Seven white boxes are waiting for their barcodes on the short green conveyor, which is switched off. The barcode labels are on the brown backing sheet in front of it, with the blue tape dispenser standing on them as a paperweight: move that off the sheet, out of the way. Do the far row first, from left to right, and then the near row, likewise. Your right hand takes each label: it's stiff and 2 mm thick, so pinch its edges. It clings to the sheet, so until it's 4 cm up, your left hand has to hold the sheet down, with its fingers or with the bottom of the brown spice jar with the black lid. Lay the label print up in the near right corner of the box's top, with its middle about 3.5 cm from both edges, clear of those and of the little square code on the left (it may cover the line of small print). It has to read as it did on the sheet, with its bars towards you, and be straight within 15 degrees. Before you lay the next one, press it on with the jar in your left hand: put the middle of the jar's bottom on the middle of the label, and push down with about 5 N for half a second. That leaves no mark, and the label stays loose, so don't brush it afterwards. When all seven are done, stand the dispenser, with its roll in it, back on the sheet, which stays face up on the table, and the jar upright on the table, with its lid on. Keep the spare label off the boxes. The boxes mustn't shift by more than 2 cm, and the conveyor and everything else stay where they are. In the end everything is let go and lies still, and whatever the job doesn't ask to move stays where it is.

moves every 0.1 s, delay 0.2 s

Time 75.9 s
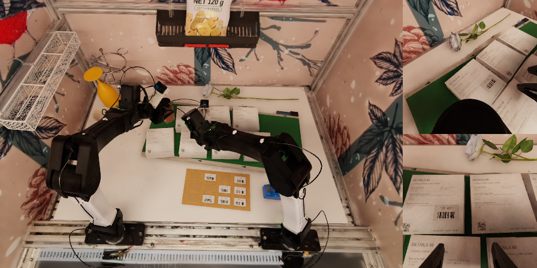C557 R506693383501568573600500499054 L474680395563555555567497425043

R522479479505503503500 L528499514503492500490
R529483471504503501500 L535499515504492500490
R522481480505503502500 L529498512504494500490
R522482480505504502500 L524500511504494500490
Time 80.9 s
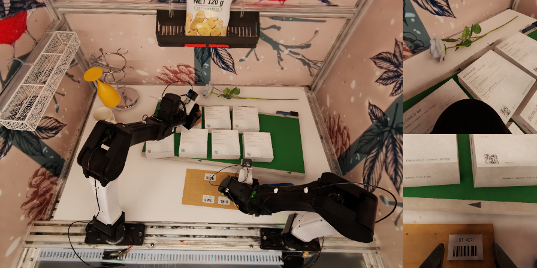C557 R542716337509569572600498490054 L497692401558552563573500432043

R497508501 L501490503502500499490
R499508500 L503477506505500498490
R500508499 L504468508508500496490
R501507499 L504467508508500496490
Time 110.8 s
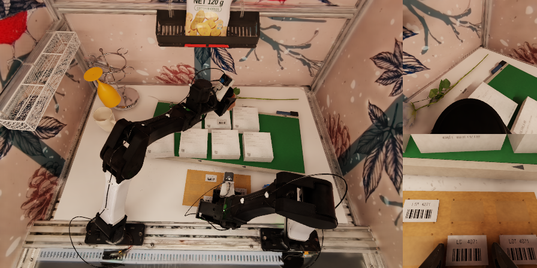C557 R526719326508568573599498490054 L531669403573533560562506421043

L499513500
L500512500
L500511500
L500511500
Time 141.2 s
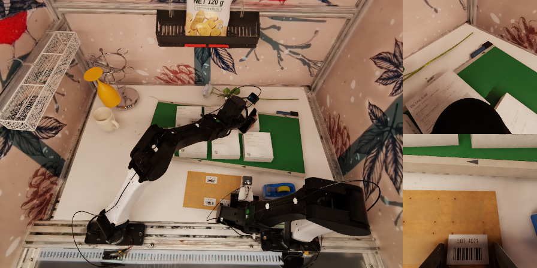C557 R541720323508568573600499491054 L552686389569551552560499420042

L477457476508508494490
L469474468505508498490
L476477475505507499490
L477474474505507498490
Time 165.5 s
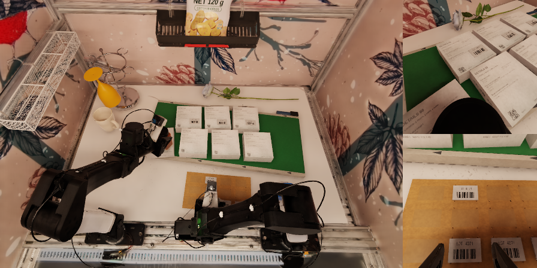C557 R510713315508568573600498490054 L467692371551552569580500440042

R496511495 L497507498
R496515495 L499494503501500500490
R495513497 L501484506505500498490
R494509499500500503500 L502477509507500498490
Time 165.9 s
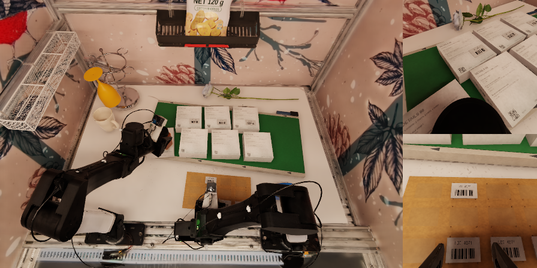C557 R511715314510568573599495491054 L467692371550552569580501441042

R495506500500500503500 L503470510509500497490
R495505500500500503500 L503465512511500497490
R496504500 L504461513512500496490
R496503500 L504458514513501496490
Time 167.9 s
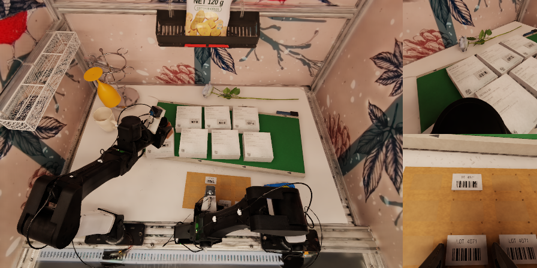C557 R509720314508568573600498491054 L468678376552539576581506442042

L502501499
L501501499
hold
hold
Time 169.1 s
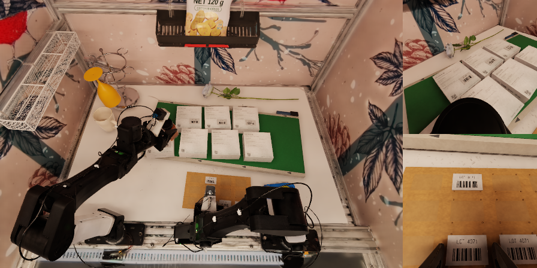C557 R509720314508567573600499491054 L476674367564538567570506429042

L520518463492518506490
L520515461493517506490
L522512460494517505490
L525510456495518505490
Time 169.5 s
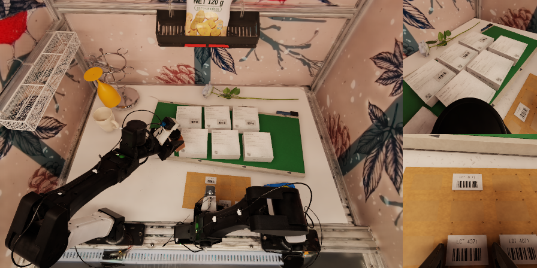C557 R509720314508567573600499491054 L483677357573545552556505417042

L518509467496513504490
L516510468495514505490
L517511466495515505490
L519510465495516505490
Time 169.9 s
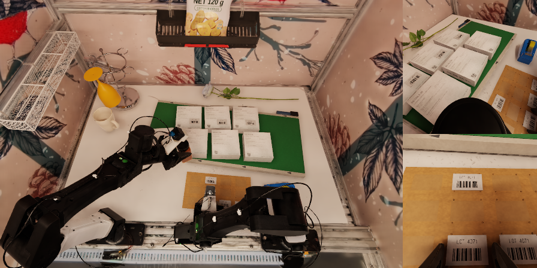C557 R509720314508567573600499491054 L490678346579548539543504410042

L520518465495516504490
L517526469495515504490
L513530475496512504490
L507543482496508504490
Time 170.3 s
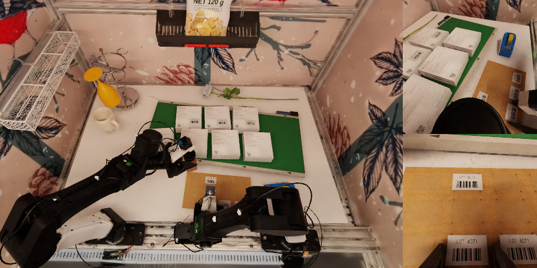C557 R509720314508567573600499491054 L497679336583551525528502404042

L501552488497504504490
L499554492498503503490
L499539494
L501529497
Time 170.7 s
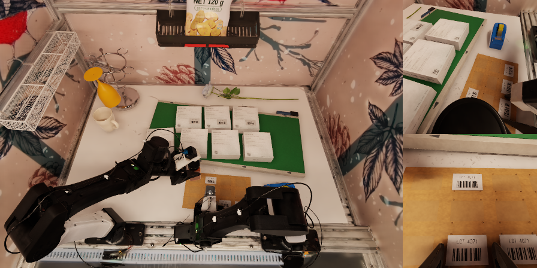C557 R509720314508567573600499491054 L498692332582555518523499403042

L502523498
L500526497
L498528494
L498524494
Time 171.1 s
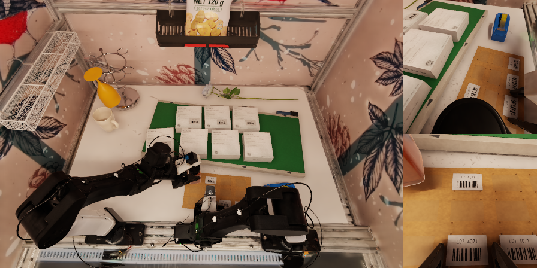C557 R509720314508567573600499491054 L499699333582553519522500403042

L498521494
L497519493
L496519492
L496518492498501502490
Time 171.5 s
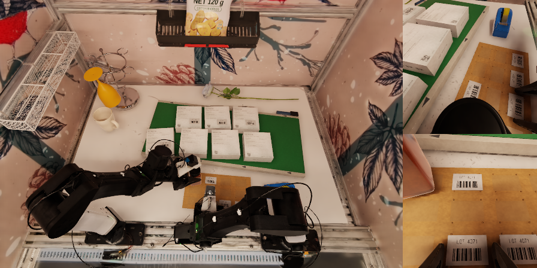C557 R509720314508567573600499491054 L499702333583553520522501403042

L496519492497501502490
L495519491497501503490
L495520491497501503490
L495520491497501503490
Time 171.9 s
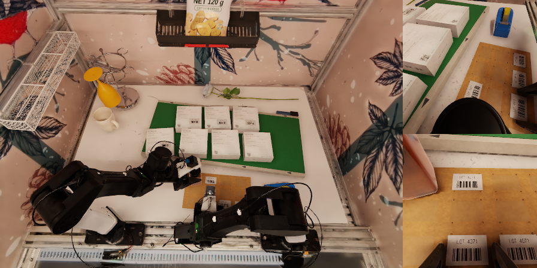C557 R509720314508567573600499491054 L499704333583552520522502403042

L495521491496501503490
L495519490496501503490
L494516490496501503490
L494515490497501503490
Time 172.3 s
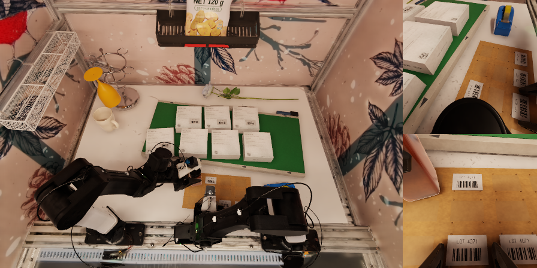C557 R509720314508567573600499491054 L500705334583552520522502403042

L494515490496501503490
L494515490496501503490
L495514491496501503490
L497509494497501502490
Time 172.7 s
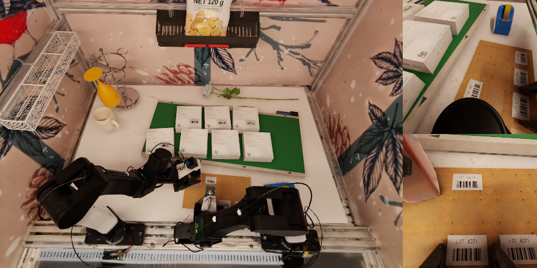C557 R509720314508567573600499491054 L499707333583552520522501403042

L499505496
L499505496
L499505496
L499505496
L499505496
R500501499499500500482 L499505496
R500501499499500500482 L499505496
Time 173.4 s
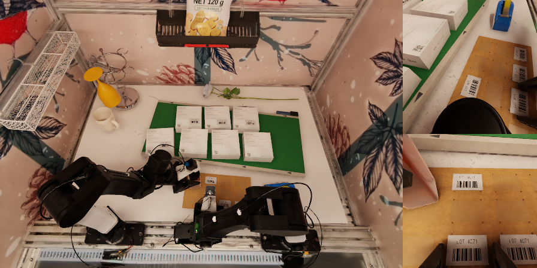C557 R509720314508567573600499491054 L499707332583553519522501402042

R503501499499500498490 L498505496
R503501499499500498493 L498505497
R503501499499500498493 L498505497
R503501499499500498493 L498505497
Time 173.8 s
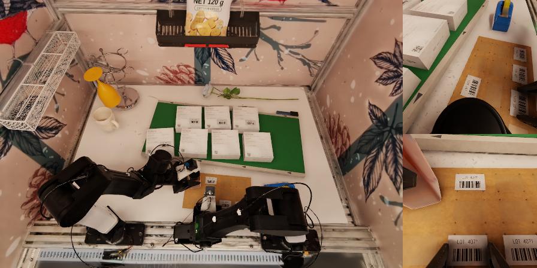C557 R509720314507567574600500491044 L499707332583552519522501402042

R503493503 L498505497
R503486508 L498505498
R504471507 L498505499
R504456505 L498505500
R503456505 L498505500498500502490
R500449505 L497505500498500502490
R503447505 L497505501498500503490
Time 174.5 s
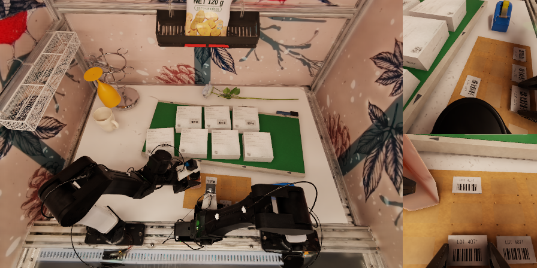C557 R510714314508569572600498491044 L499707332583552518521501402042

R504447505 L497505501498499503490
R506447507503500501490 L497505501498499503490
R508449509503500500490 L497505501498499502490
R508461508503500500490 L502491506502499499490
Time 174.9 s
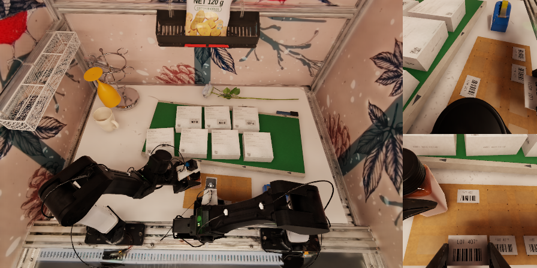C557 R509703314507570571600498492044 L499707332583552518520501402042

R505470507503500500490 L507480511505500496490
R503478506503500501490 L510473514507500494490
R502481505503500502490 L509466513507500493490
R500481505503500503490 L509459513508500493490
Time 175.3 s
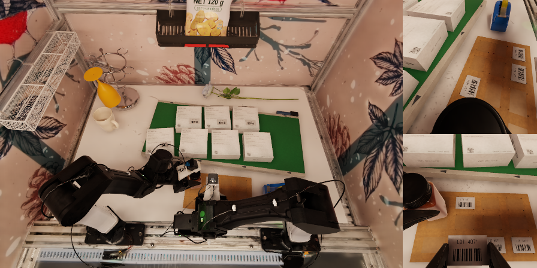C557 R511698315509570571600496492044 L499707332583553517520500402042

R499481505503501503490 L508455513509499493490
R499482505503501503490 L508454513510499493490
R499487505503500502490 L507459513509499493490
R501493504503500501490 L506464512508499494490
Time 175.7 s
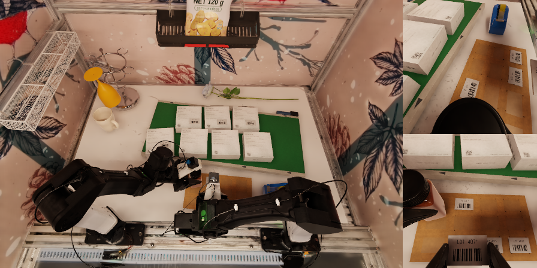C557 R511695315508570571600497491044 L500702332584552516519500402042

R501497503 L506465512508499494490
L507463512509499493490
L508460513509499493490
L508462513509499493490
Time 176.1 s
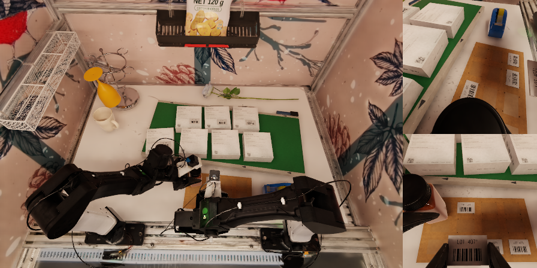C557 R511693316507568573600499491044 L500701332583553516519499402042

L507464513509499493490
R500502500 L507468512510499493490
R500502500 L507470512510499493490
R500502499 L507469513510499492490
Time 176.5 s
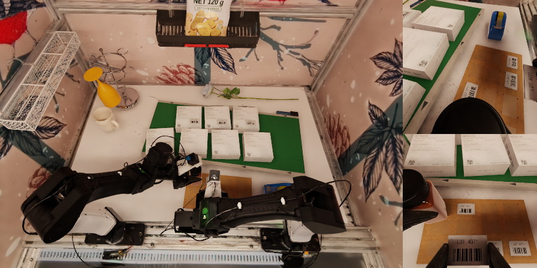C557 R511693316507568573600499491044 L500699332583554515519499402042

R500502500 L507469513510499492490
R500502500 L507471513510499493490
R500502500 L506477510508499494490
R500502499 L504487507505499496490
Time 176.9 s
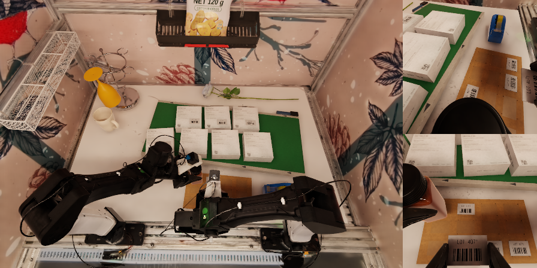C557 R511693316507568573600499491044 L501694333585550518519502402042

R500502499 L501496503
R500502500
L499502501
L499503500
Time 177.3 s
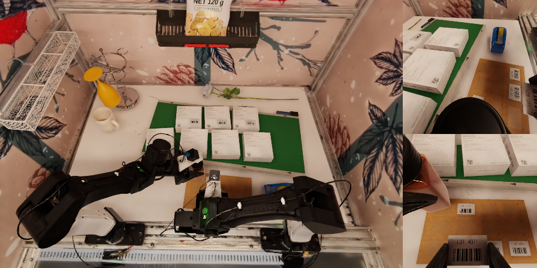C557 R511693316507568573600499491044 L502690335587546520519506402042

L498504500
L498504500
L498504500
L499504500
L499504500
L499504500
L499504499
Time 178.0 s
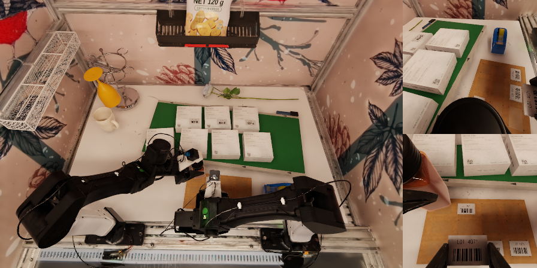C557 R511693316507568573600499491044 L502690335587545521520507402042

L499503499
L499504499
L499504499
L499503499
L499503499
L499502500
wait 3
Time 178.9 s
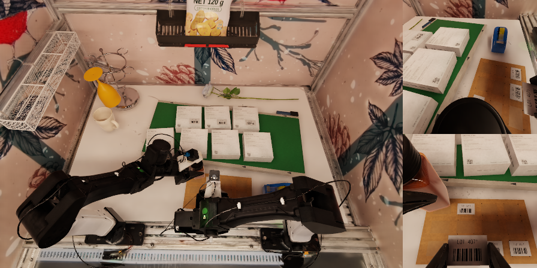C557 R511694316507568573600499491044 L502691335586546521520506402042

hold
R501500511 L495492500499498501490
R502500524 L490483502499496501490
R503500534 L482471506498492501490
R500496538 L477460510499490500490
R495493530501496503490 L481462511499491500490
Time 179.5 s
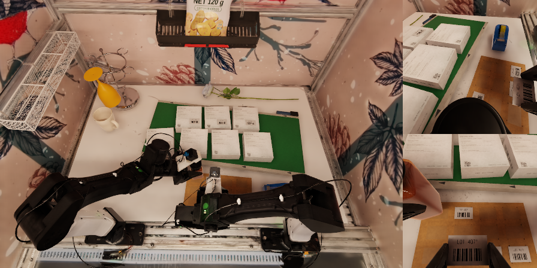C557 R514696323512568572599495488044 L499690335585548522523504403042

R492490530501495504490 L476471514498490501490
R492491531501495505490 L471482517496490503490
R492491528501495505490 L471488517496491503490
R493491531500496505490 L471487518497492502490
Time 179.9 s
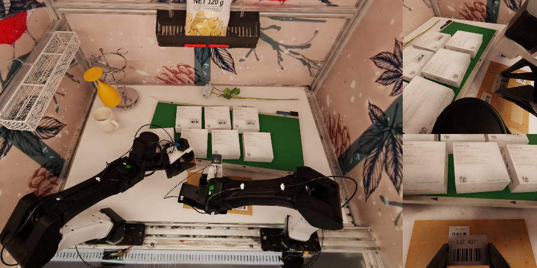C557 R515696333512568573599494489044 L491681341582548533535504406042

R491491531500495505490 L472487518499494501490
R490491529500495506490 L475487516500496500490
R489491531500495506490 L475486518501496500490
R487492532501495506490 L475487519501497500490
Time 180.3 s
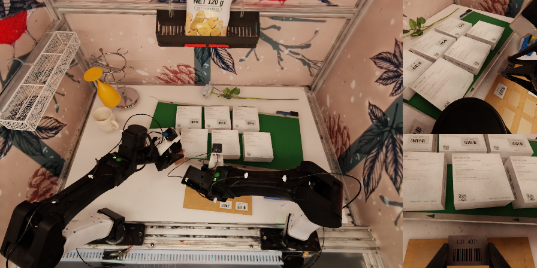C557 R517696344513568572599493489044 L480681349575552541548500412042

R487492530501495506490 L477488518501497500490
R483493533501495505490 L476490519500497500490
R478493536501495505490 L475490519500497500490
R476491534501495506490 L479490517500498500490
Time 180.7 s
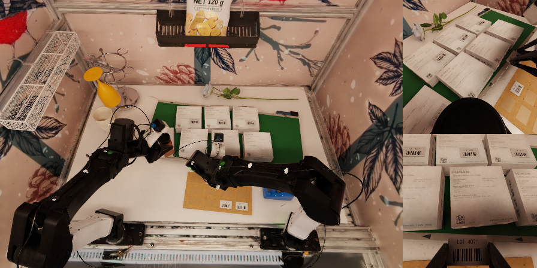C557 R518696353512568572599493490044 L470680356570553548556499417042

R465490531502496507490 L483489514501499500490
R457490527502495507490 L489490510501501500490
R452491525502496507490 L491490508501501500490
R458497517501496506490 L496490505
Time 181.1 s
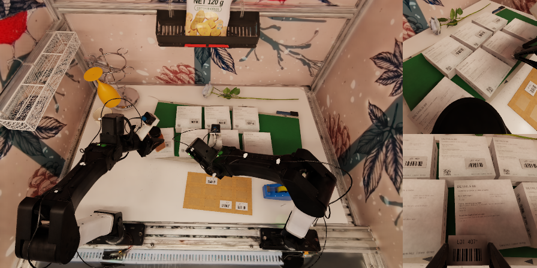C557 R513696363511568572599493491044 L462680362566555552563499422042

R465501510501497506490 L501489501501503499490
R470504505501497505490 L504489499502504499490
R473502502501497506490 L505489500502504499490
R476501502502498507490 L504489500502504499490
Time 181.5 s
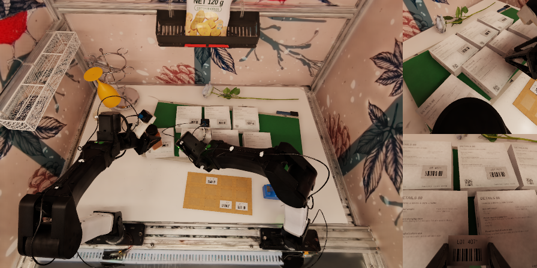C557 R506699367511569572599492493044 L460680364565555553564498423042

R479498503502498508490 L504489500502504499490
R481498503502499508490 L504491500502503499490
R482500503502499507490 L503495499
R482502502502499507490 L501499498
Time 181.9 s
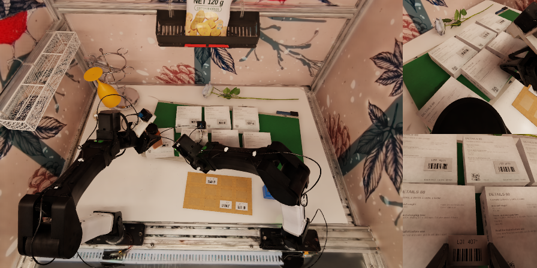C557 R504702368510569572599492494044 L460678364566554552562499422042

R483503502502499507490
R483500501502499507490
R484498501502499507490
R484498501502499507490
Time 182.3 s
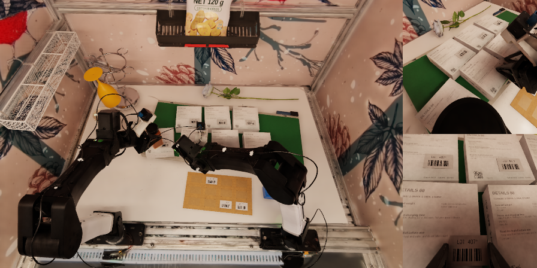C557 R503704368510569572599492494044 L461678364567554551561499421042

R484497501502499507490
R484497501502499507490
R485498500502499507490
R486498500502498506490
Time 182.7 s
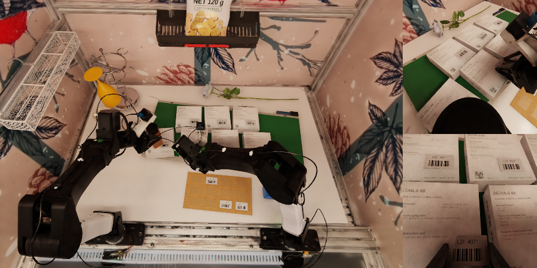C557 R503704368510569572599492493044 L461678364567554551561499421042

R488498500501498505490
R492499499500498503490
hold
R503499501
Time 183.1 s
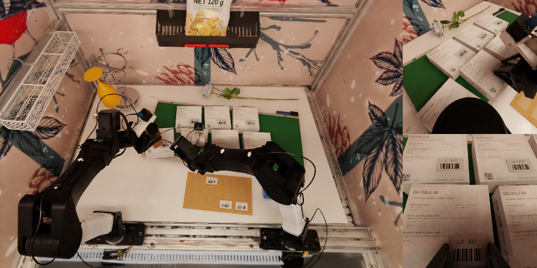C557 R498704368505568574600498495044 L461678364567554551561499421042

R504498501
R504498501
R503498501
R503498500
R503498500
R502499500
R502498499
R501498499
R501498499
R502498500
R502498500
R501498500
hold
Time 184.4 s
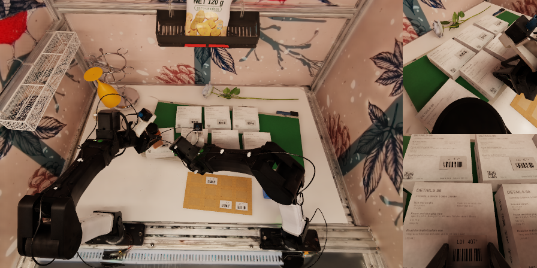C557 R498704368505568573600498496044 L461678364567554551561499421042

R501498500
R501498500
R501498500500501500514
R500498500500500500510
R500499501500500501507
R497499501
R496499501
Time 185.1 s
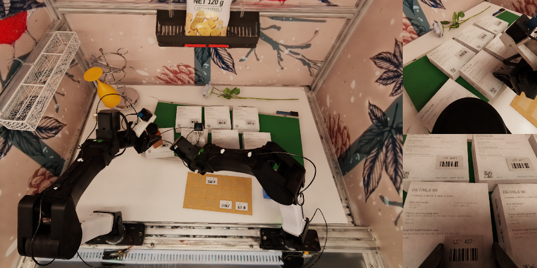C557 R500704367506568573600496495054 L461678364567554551561499421042

R496499500
R494492503502500504500
R492484506504501505500
R490477508506501507500
R489471510507501508500
R496465500506501506500
R502461490504502504500
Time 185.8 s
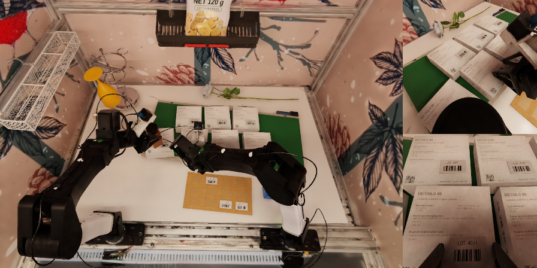C557 R498701368503567574600500495054 L461677364567554551561499421042

R511467477502502501500 L510501501
R517477466 L519502502
R523488459500502497500 L527503503
R522501470499503495500 L519504503
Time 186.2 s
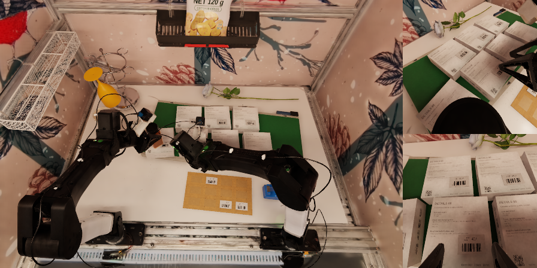C557 R498688364498564577600508496054 L463677364567554552561500421042

R524505471499504494500 L522507505498498500490
R524507470500504495500 L529510507497497500490
R528507461500503494500 L540512507497497501490
R523503470501503495500 L531509507498497500490
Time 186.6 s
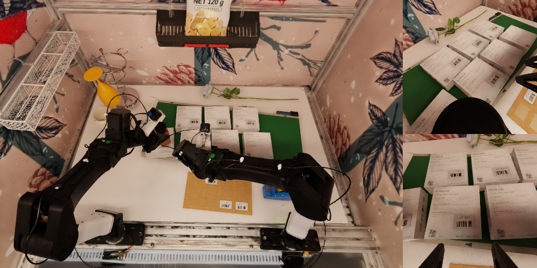C557 R503688354499566575600506496054 L471677364568553551560501420042

R523501471501504496500 L529505512500495500490
R526504470501505496500 L530503514500494500490
R530507462500504495500 L539504514500495500490
R525505471501504495500 L532505510500497500490
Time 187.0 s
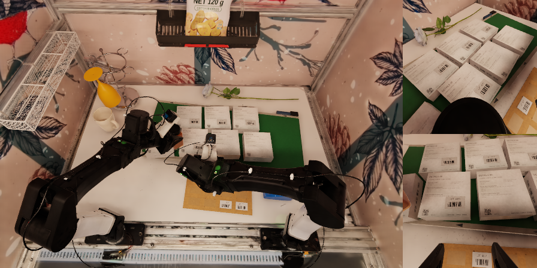C557 R508687343499567575600506495054 L483679364568554550559500419042

R526504472502504495500 L526507511500495500490
R528506470502505494500 L525508511500495500490
R531507463502504493500 L530510512501495500490
R527505473502504494500 L525508509501497500490
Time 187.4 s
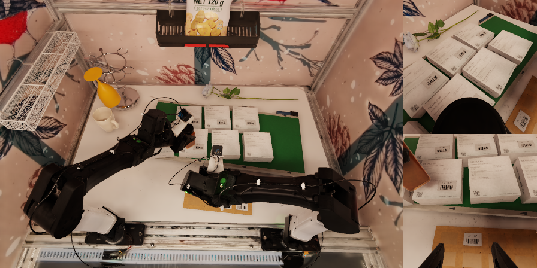C557 R512688332500568573600506495054 L494680366567555550559500420042

R528510476502504494500 L515512508501496500490
R529516475502505494500 L507514509501496499490
R530521469502504493500 L507518508501497500490
R524515478503503494500 L505519505
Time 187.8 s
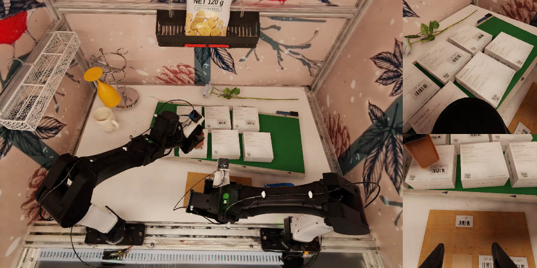C557 R517691322501569572600505494054 L500682367567554550560500420042

R520523487503504494500 L503522502
R516531493503504494500 L500523500
R514539493503503494500 L499526500
R510535494503502494500 L498528498497498502490
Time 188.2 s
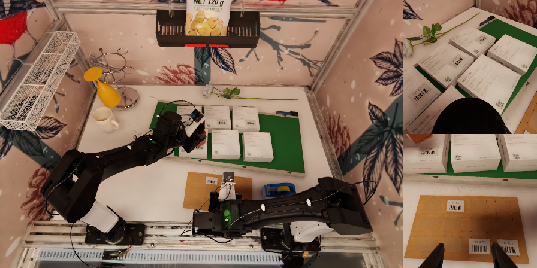C557 R521697315503570572600504492054 L502683368568552552560501420042

R506529496503501496500 L498525498497498502490
R504524499502501497500 L498522498498498502490
R505523499502501497500 L498519497
R506521499502500496500 L498520497498499502490
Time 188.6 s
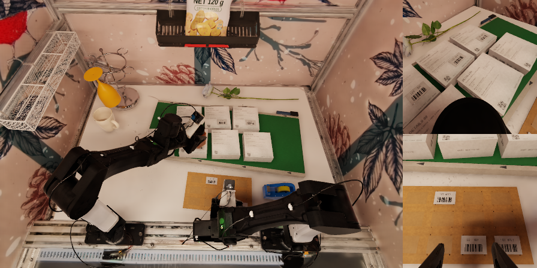C557 R523706313505569572600502491054 L502686369568552552561501421042

R506519499502500496500 L498521496497499502490
R507515499502500495500 L498521496497499502490
R507511500502500495500 L497522496497499502490
R508508500502500494500 L497524496497499502490
